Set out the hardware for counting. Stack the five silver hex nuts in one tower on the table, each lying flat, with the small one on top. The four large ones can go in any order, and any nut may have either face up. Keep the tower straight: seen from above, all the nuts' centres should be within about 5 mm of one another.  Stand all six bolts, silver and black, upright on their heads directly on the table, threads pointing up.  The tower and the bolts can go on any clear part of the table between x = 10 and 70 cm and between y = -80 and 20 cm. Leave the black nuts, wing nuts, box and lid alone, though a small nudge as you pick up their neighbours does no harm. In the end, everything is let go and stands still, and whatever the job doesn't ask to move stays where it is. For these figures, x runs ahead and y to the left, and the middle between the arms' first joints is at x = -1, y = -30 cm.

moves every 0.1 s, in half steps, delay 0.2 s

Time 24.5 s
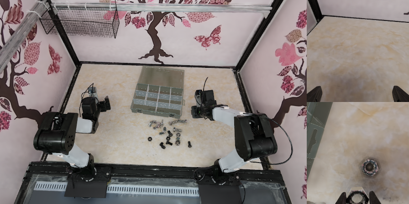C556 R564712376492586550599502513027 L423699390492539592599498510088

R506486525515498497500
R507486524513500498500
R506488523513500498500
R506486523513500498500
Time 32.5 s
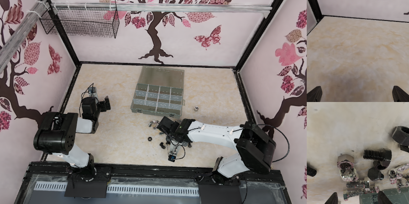C556 R531708333506594534404495529048 L423699390492539592599498510088

R523512491496496488500
R517508493497498492500
R513506494498498494500
R509502496
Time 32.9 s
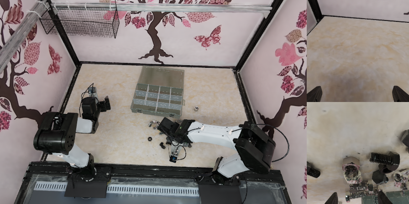C556 R533710333508594533404499528048 L423699390492539592599498510088

R503500498
hold
hold
hold
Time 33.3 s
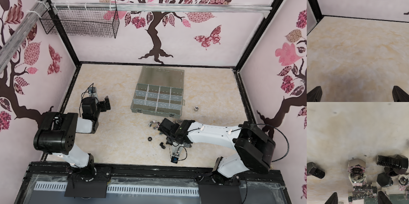C556 R534710332510594533404501527048 L423699390492539592599498510088

R500502500498502501495
R502506499498504501495
R502516499498506501490
R503524500498506501492
R502532503500506503495
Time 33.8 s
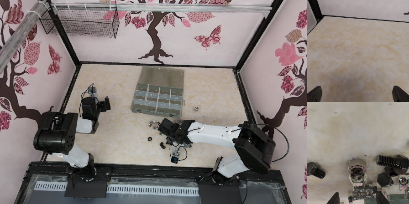C556 R535711332511594532404501527041 L423699390492539592599498510088

R497532507501506504500
R492530510502506506500
R490528514503504508500
R492522513503504508500
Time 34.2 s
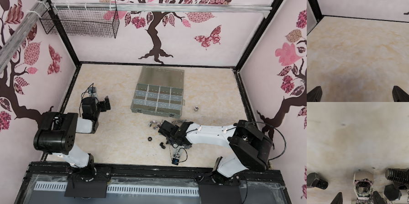C556 R536716331513594531404504527036 L423699390492539592599498510088

R491516511503504508500
R491508509502504506500
R491504509502504506500
R495502506
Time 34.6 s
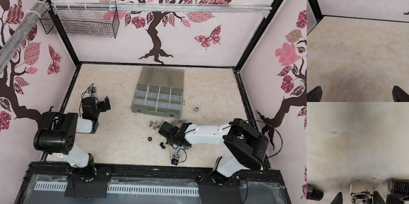C556 R536718332512594532404502528036 L423699390492539592599498510088

R496502505
R496504505
R497504502
hold
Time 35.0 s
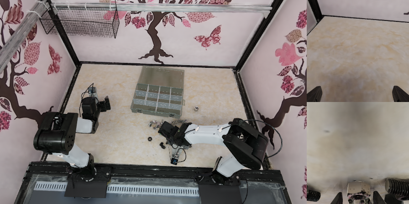C556 R535718333511594532404501529036 L423699390492539592599498510088

hold
hold
hold
R499500498499500498495
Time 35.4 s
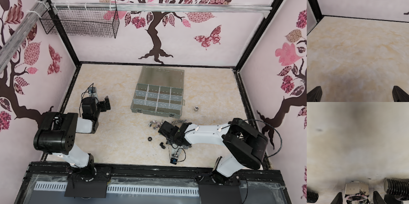C556 R535719333510594533404500529036 L423699390492539592599498510088

R502500499499500498495
R500500500499500498490
R500498500500500500490
R500498500500500500490
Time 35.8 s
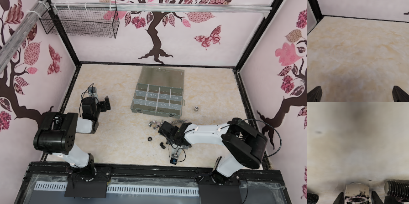C556 R535719333511594532404501530029 L423699390492539592599498510088

R500498500500500500490
R500498500500498500495
R500498500500500500495
R499488498500500500495
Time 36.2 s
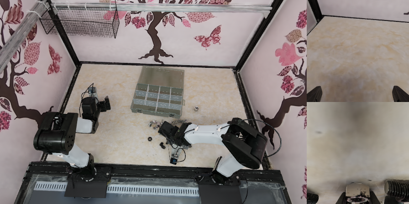C556 R535719333511594532404501530026 L423699390492539592599498510088

R499478496500500500505
R501456494500512507500
R500436497503524515500
R494430516511550536500
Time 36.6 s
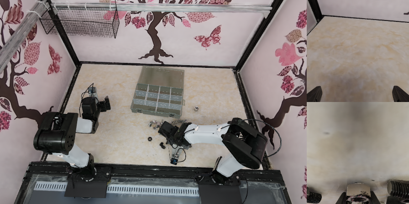C556 R536718332512594531405502531027 L423699390492539592599498510088

R494436533518572553500
R503450549521592571500
R505460560524604583500
R512468565525610590500
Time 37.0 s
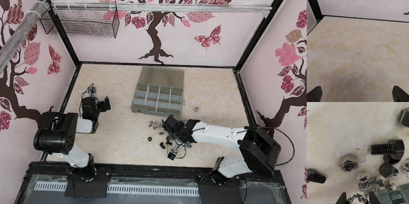C556 R537708336502593536420480557027 L423699390492539592599498510088

R507466573526610596500
R503460581530608606500
R503454588534606611500
R504446593537602616500
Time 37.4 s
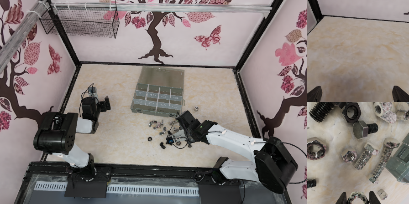C556 R544706344491587548477451584027 L423699390492539592599498510088

R505438597542598619500
R506426599548588623500
R510414601553582627500
R514402603560572627500
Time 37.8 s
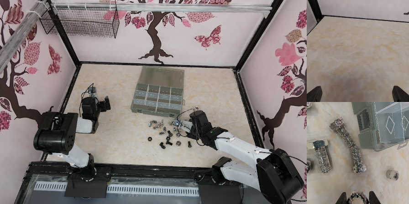C556 R550706353483573566546447571027 L423699390492539592599498510088

R519392604563564624500
R529408600561554611500
R539416600561548597500
R539442587551536572500
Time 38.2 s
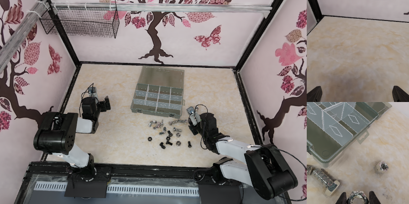C556 R557705365483552584590473535027 L423699390492539592599498510088

R539460573542528553500
R527470549533516533500
R517480532523510518500
R504464527522502511500
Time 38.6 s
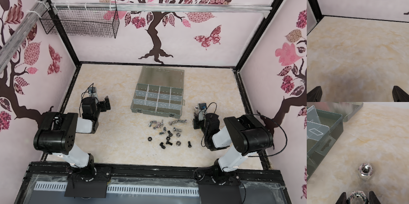C556 R566712372489545589599496514027 L423699390492539592599498510088

R499456523522500507500
R496454522523500506500
R496456522522500504500
R495458521520500503500
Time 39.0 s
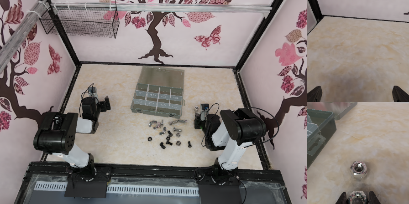C556 R567713373489544589599499512027 L423699390492539592599498510088

R497458520520500503500
R497462517517500503500
R499466516517500503500
R498474511511500502500
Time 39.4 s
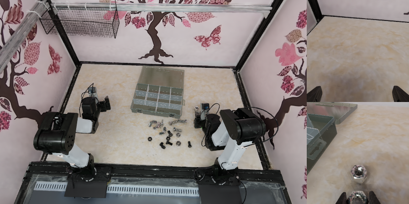C556 R567711374489541591599499512027 L423699390492539592599498510088

R497482507508500501500
R500492503
hold
hold
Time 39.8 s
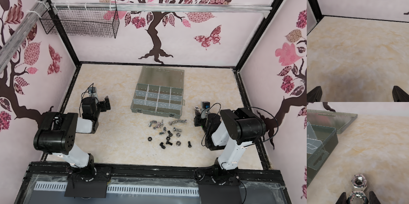C556 R566707376489536593599499512027 L423699390492539592599498510088

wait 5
R499504506
R500504510
R498506526
R499512537
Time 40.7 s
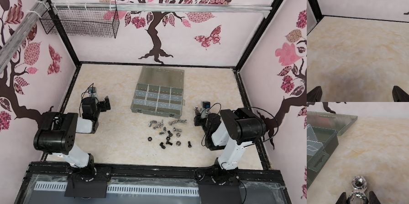C556 R566707376489535593599499512027 L423699390492539592599498510088

R500520539
R503530535492500499500
R502532520489500498500
R501534512489498498500
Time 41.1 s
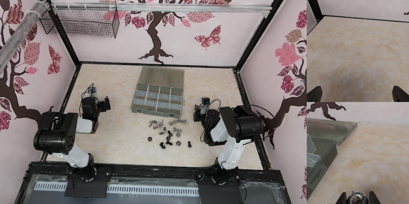C556 R566705383489532594599499512027 L423699390492539592599498510088

R501536502490498497500
R500540497490500497500
R500534497493500497500
R500520500
